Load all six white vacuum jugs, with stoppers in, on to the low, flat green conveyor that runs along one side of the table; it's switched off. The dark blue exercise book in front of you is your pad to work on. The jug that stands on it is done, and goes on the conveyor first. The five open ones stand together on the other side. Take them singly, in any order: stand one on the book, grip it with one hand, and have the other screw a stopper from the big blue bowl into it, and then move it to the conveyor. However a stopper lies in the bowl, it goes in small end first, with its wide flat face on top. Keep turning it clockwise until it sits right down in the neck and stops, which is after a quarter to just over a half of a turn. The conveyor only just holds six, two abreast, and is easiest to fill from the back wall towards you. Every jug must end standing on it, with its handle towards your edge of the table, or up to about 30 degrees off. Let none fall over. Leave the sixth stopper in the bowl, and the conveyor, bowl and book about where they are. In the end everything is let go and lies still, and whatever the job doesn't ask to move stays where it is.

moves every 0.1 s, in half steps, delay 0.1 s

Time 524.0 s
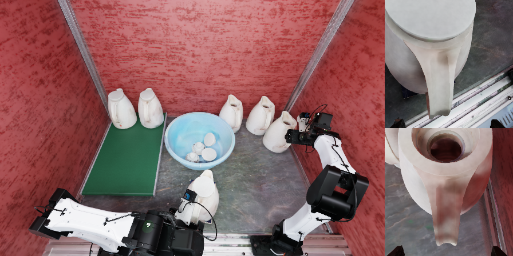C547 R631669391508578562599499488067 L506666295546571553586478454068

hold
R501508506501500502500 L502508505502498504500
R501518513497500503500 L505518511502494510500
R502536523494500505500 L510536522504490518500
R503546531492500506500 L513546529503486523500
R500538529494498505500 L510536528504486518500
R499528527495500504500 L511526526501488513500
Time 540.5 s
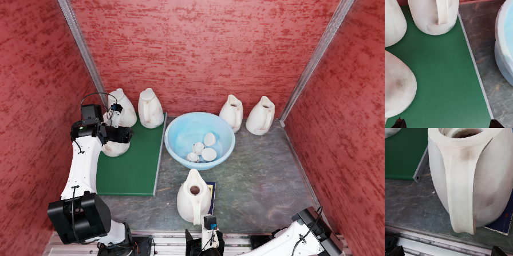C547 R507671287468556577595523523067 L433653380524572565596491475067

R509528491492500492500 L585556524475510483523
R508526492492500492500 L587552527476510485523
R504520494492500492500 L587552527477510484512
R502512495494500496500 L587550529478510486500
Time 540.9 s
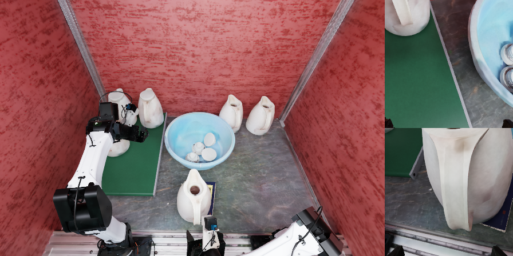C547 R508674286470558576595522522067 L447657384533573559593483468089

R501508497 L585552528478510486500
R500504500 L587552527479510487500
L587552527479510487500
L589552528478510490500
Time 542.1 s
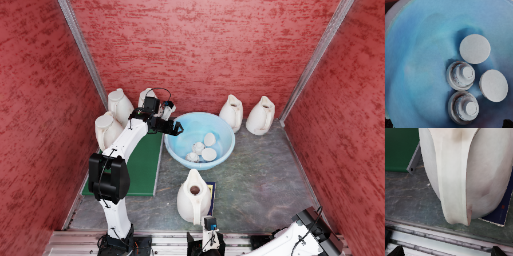C547 R509675286470560574595521521067 L486666398556570544580466451089

L544556511481504496500
L538556507481504497500
L532556503480504500500
L529556502480504500500
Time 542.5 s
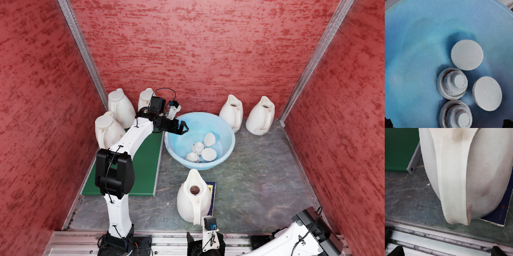C547 R509675286470560574595521522067 L491667400560569542578463449089

L527556501480502500500
L525560498480502500500
L525560498480502500500
L523558498481502502500
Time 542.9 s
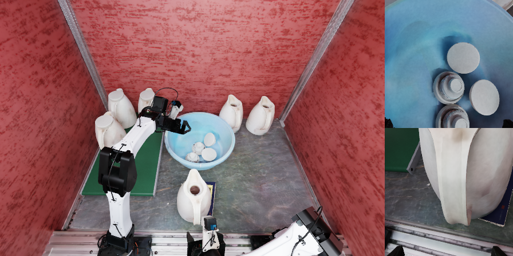C547 R509675286470560574595521522067 L494668402561568540577462448089

L519556498481502502500
L515554495482500504500
L512552492482500504500
L510552493482500504500
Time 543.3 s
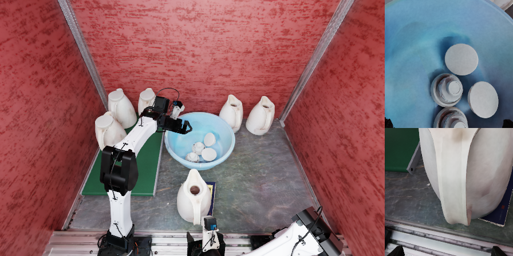C547 R509675286470560574595521522067 L495669402562568540576461448089

L510554493482500504500
L510554493482500504500
L508548492482500504500
L502532490486500504500
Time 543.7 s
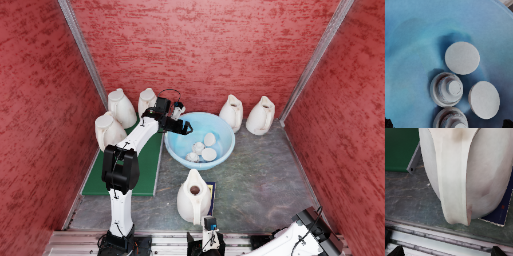C547 R509675286470560574595521522067 L496674402562570536576459449089

L499514492492500501500
L498500495
hold
L497496499
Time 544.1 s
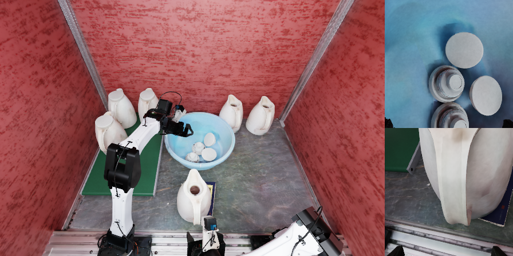C547 R509675286470560574595521522067 L496676401561572534576458451089

L498496501
L498496501
L498496501
L500496500
L500496500
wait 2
R498512505502502495500 L514504507501502497500
R499524512504506489500 L527512512500504496500
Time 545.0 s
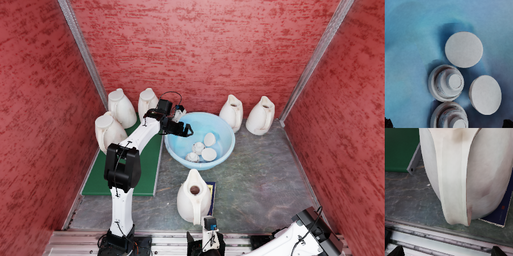C547 R509675286470559575595521522067 L496676401561572533576458451089

R498538521506508484500 L547530523499508492500
R499544531507512482500 L566552530495512489500
R501536532506512484500 L564560526493512490500
R501534532504512485500 L563566524493512490500
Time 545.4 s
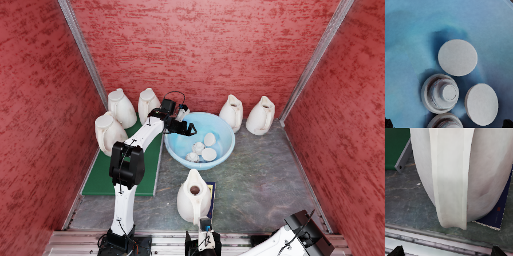C547 R508682289480559578598510518067 L504680405566569529572454448089

R501528532503512488500 L560558526495510489500
R500524530504512489500 L559548529499510487500
R499518527503510492500 L552548523497510488500
R497510519502508495500 L544544515498508490500
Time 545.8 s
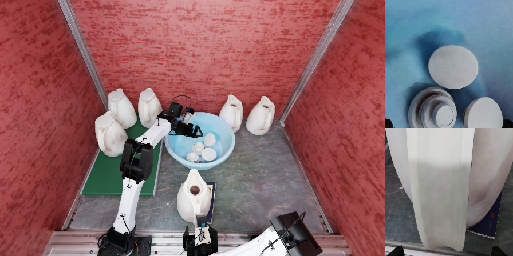C547 R509688294488558581599502513067 L512688408570567524567449446089

R496502515499506498500 L536538512499508492500
R495500513 L531534510499506494500
R494498511500506500500 L526530510500506496500
R493498510 L523528507
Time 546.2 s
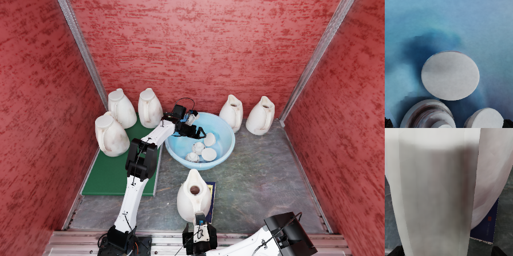C547 R509689296491558581599500510067 L517692410573565521563447444089

R494498505 L518524505
R496494506 L515526504499502498500
R494494507 L518526505
R495496509498504501500 L518530507499504498500
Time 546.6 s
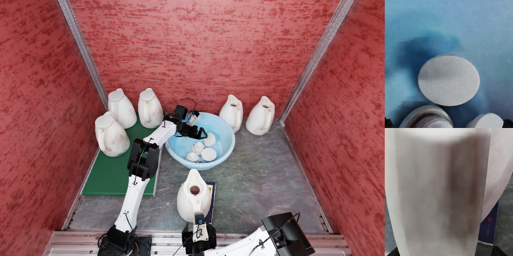C547 R509690297492557582600499510067 L518693410574564521563447443089

R495496509 L519530504
R494496507 L514528502
R493496503 L509524500
R495496502 L507520501
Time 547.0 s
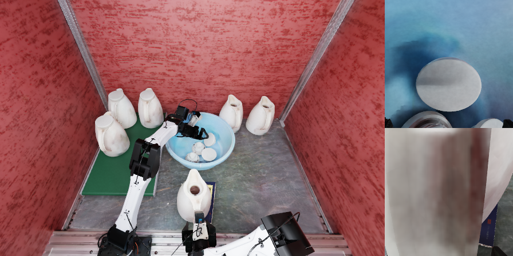C547 R509690298493557582600499509067 L520694411574564520562446443089

R495496502 L507520501
R495494502499504503460 L506520499
R494494501499502503460 L506522499
R496496502500502500460 L504520500
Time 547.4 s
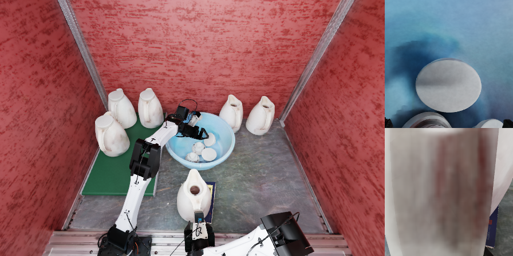C547 R508690298493557582600500508029 L520695411574564520562446443089

R503498501499502498471 L504514500
R503500501499502498477 L503506501
R503500501499502498477
R504500500500500500477 L501496502
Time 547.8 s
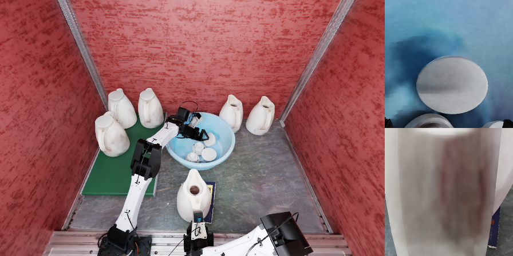C547 R508690298493558581600500508023 L521697411574564519561446443089

L500496500
hold
hold
hold
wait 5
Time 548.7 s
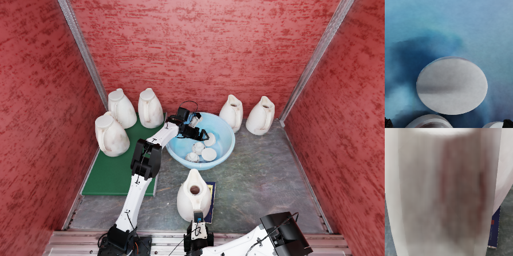C547 R508690298493557582600500508023 L521697411575564519561446443089

hold
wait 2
L506502499
L512506501499502498500
L525516502499504498500
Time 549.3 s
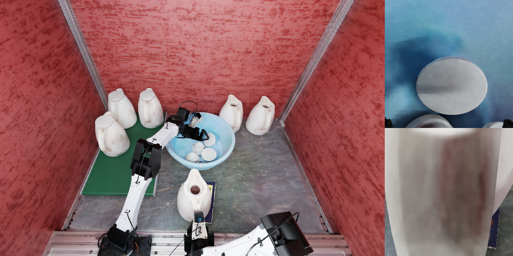C547 R508690298493557582600500508023 L521697411575564519561446442089

L535524504
L530532504498504501500
L525538502498504501500
L519534504
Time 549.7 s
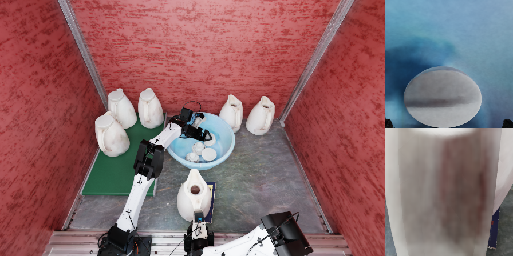C547 R508690298493557582600500508023 L527699411576563518559446440089

L516530506
L515524509500502500500
L515522509
L514522507
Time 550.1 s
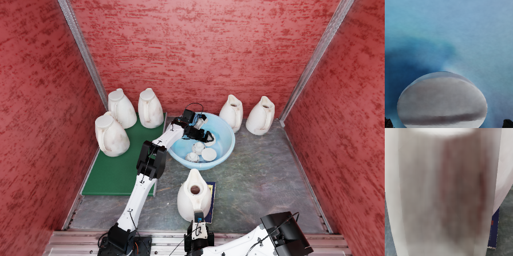C547 R508690298493557582600500508023 L529701412576562517558446439089

L512526503498502501500
L509526500
L506526499
L504524500
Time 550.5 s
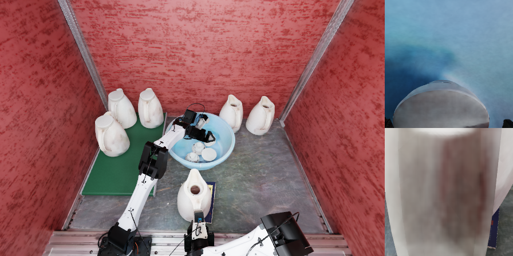C547 R508690298493557582600500508023 L531702412577562517557446439089

L503520501
L503518501
L502518499
L501518497
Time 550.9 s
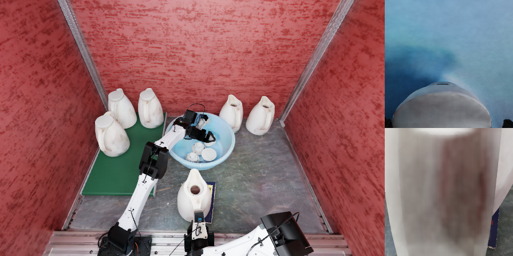C547 R508690298493557582600500508023 L531702413577561517557446438089

L501520497
L498520496
L498520496
L498514496
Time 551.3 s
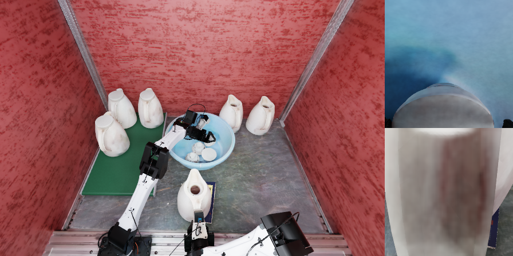C547 R508690298493557582600500508023 L531704413577562517557446439089

L499506498
hold
hold
hold
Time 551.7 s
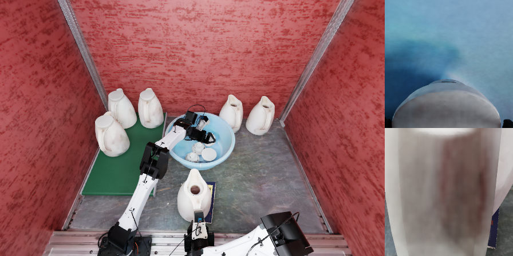C547 R508690298493557582600500508023 L531705412576563516558445439089

hold
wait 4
L498500501
L497498503
L497498503
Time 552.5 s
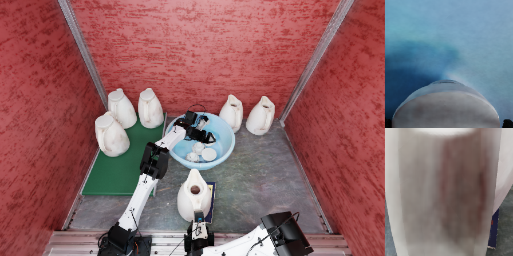C547 R508690298493557582600500508023 L531704412576563516558445439089

L496498502
hold
hold
L496502500
L496502500
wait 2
L497502499500500500460
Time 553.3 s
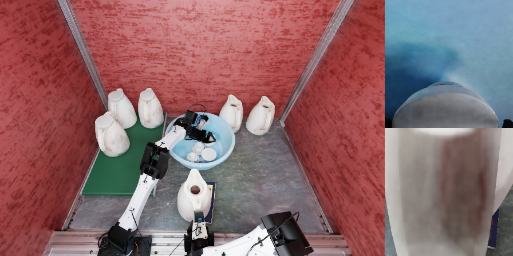C547 R508690298493557582600500508023 L531704413576562516557445439089

L499502498500500500460
L499502498500500500460
L499502498500500500460
L499502498501500502460
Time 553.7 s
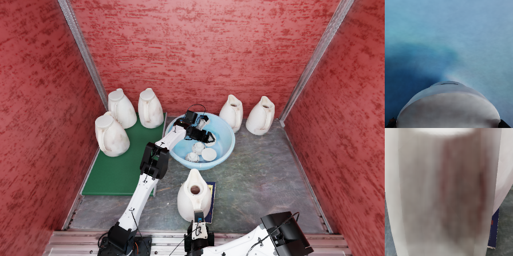C547 R508690298493557582600500508023 L532704413577562516557445439076

L491482495
L484462494
L481426478494492505490
L483390462488486508490
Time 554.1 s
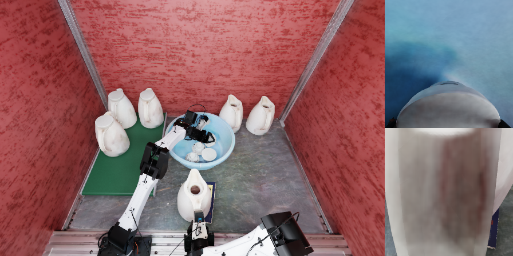C547 R508690298493557582600500508023 L531704411576563515558445440076

L488360444484476509490
L495340434486470508490
L501346419484466509490
L501364410481462511490
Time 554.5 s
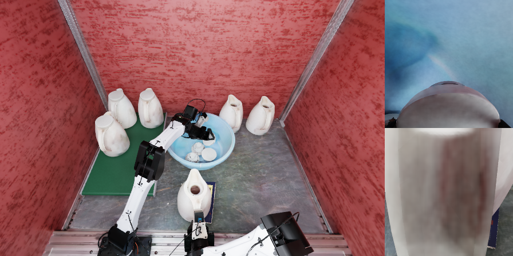C547 R508690298493557582600500508023 L529686401570569517567443453076

L490386408477458512490
L478400407475454513490
L468408407475452513490
L462408405477452512490
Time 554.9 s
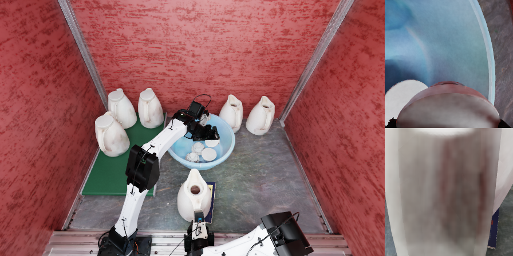C547 R508690298493557582600500508023 L529671385562576520578443473076

L459406402476452511490
L455410399476452511490
L454422407478456510490
L454436411479460512490
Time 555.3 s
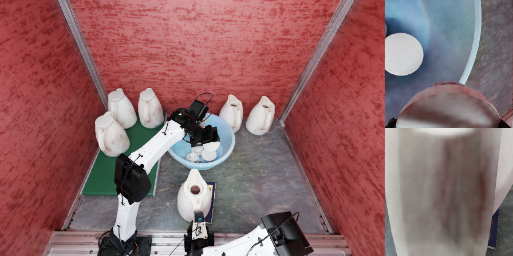C547 R508690298493557582600500508023 L525658370555581522583445495076

L457448423481464511490
L457454423483464510490
L457450423484464509490
L457444423487466506490
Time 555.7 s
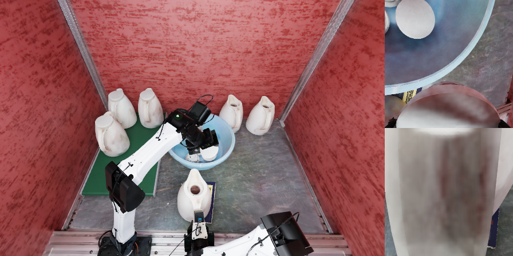C547 R508690298493557582600500508023 L520653357546586520586451513076

L455448419487466506490
L455454417486464508490
L455460419486464508490
L452472416484464509490
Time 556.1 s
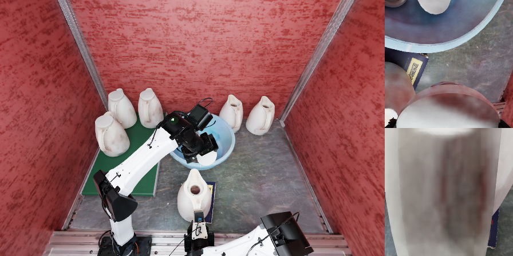C547 R508690298493557582600500508023 L516647344541589519585455528076

L448476418485462511490
L448482422485462511490
L459486448491470509490
L462498458491472509490
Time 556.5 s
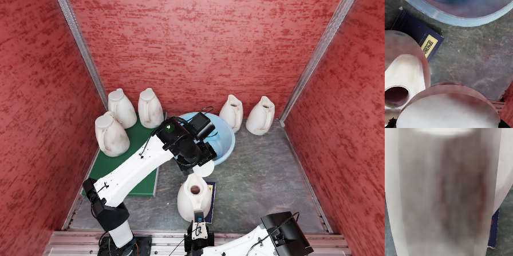C547 R508690298493557582600500508023 L512644331535592517581461543076

L465504465493474510490
L468504462493476510490
L471498465496480506490
L473494473498482505490
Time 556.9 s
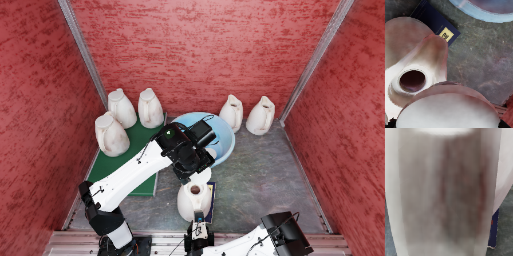C547 R508690298493557582600500508023 L509647326530594514579467553076

L473494479500484504490
L476492486502488504490
L477494488500488504490
L479494487500490504490
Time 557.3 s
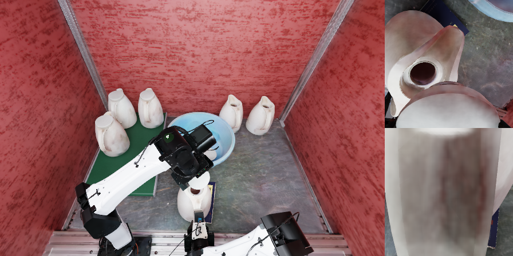C547 R508690298493557582600500508023 L508647323528595514576470557076

L478498486501490506490
L479500483501490506490
L479496487502492505490
L482490493503492503490
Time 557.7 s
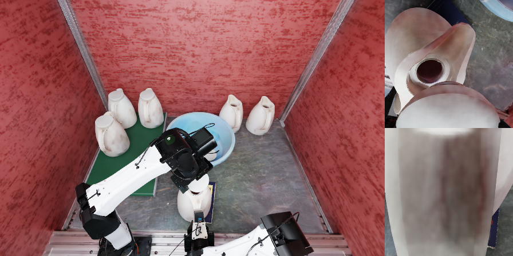C547 R508690298493557582600500508023 L507649321525596512575473560076

L481488497505494502490
L482488499505496502490
L482488499505496502490
L484488498
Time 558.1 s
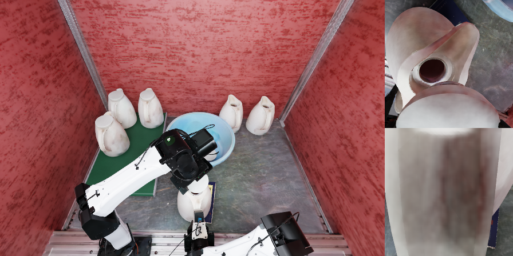C547 R508690298493557582600500508023 L507649321525596513574473561076

L486490498
L491492500
L496496500
hold
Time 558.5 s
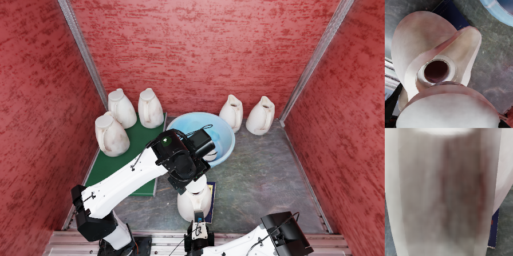C547 R508690298493557582600500508023 L505647320524596515574472562076

hold
hold
L503498501
L503498501
L503498501
hold
hold
L503498501
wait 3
L503508503497500503490
L504516505495500504490
L505534506491500510490
L505552506488500516490
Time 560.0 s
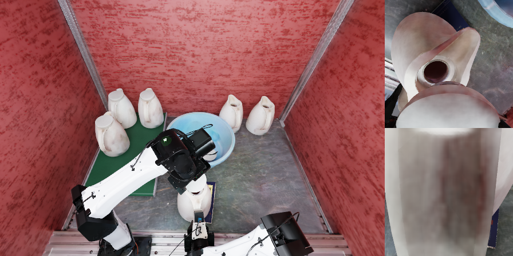C547 R508690298493557582600500508023 L505648321523596515574472562076

L506564504487502521490
L503568503486502522490
L500552500488502516490
L499544503491502515490
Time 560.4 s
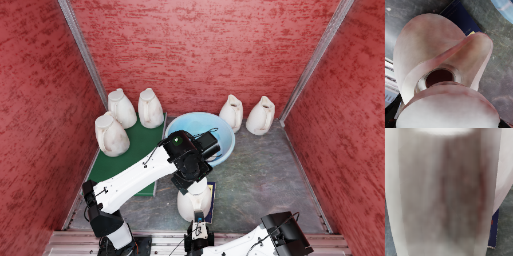C547 R508690298493557582600500508023 L506655322515598510576482563076

L498542501490502513490
L497538499490502513490
L497540499490502513490
L497538499490502513490
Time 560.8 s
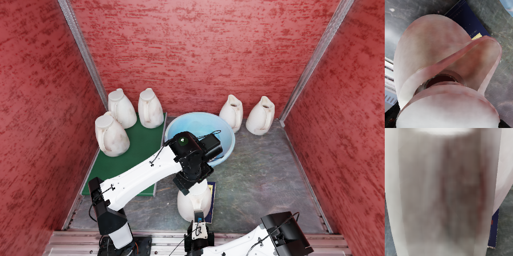C547 R508690298493557582600500508023 L506657322512599508576486563076

L498536501491502510490
L500536500493502510490
L501532502495502509490
L504530500492502512490
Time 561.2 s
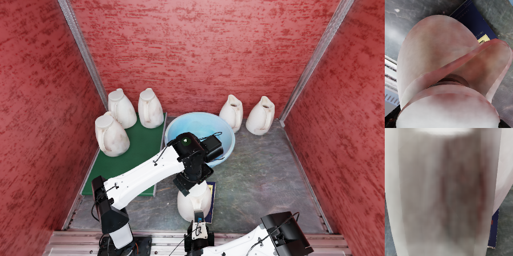C547 R508690298493557582600500508023 L506659321509599506576489563076

L506532499489502516490
L509534500488500518490
L506534499490500517490
L506532499491500515490
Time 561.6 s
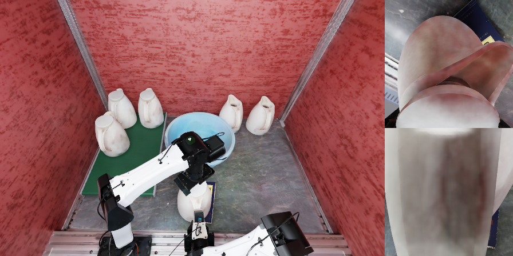C547 R508690298493557582600500508023 L506660322504600503577495564076

L506532499494500511490
L506532499493516510490
L506532499495530509490
L506532499496544511490
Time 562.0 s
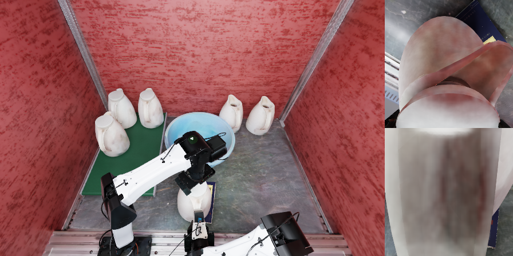C547 R508690298493557582600500508023 L507660322503600503579495561076

L504532500496552511490
L504532500496556511490
L504532500496560511490
L504532500496560511490
